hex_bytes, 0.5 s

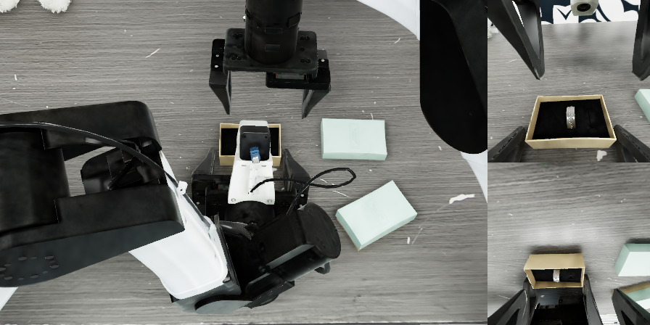R 39 663 423, 0 98 -21, 100 0 -4, 89. L 18 712 374, -1 30 95, 100 3 0, 85. Camera 733, 1 89 46, 100 -2 0

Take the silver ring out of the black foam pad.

7F976B8127EF7C88070348008008008008008000DC
